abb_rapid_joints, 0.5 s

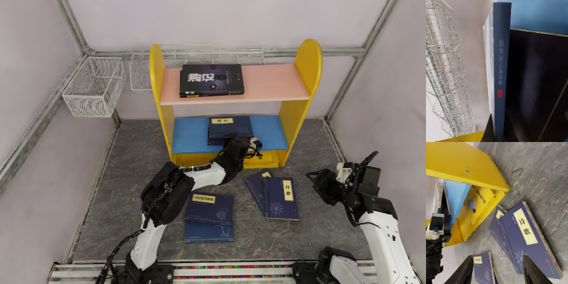R joints -16 49 39 -37 -31 41, 262 -289 174, 70 34 -63, -39 -55 -74, 56. L joints -45 119 80 23 -45 79, 482 -11 178, 98 1 -22, -22 1 -98, 6. Camera -134 71 872, 64 -1 -77, -2 -100 0
T_ROB_R: MoveAbsJ [-16.0,49.2,38.8,-37.5,-30.9,41.1], vmax, fine, tool0;
T_ROB_R: g_MoveTo 55.7;
T_ROB_L: MoveAbsJ [-44.9,119.2,80.0,22.7,-45.2,78.7], vmax, fine, tool0;
T_ROB_L: g_MoveTo 5.8;

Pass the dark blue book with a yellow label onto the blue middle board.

T_ROB_R: MoveAbsJ [-16.0,49.2,38.8,-37.3,-30.9,41.1], vmax, fine, tool0;
T_ROB_R: g_MoveTo 56.1;
T_ROB_L: MoveAbsJ [-43.9,119.1,89.4,-5.8,-40.3,69.3], vmax, fine, tool0;
T_ROB_L: g_MoveTo 34.0;
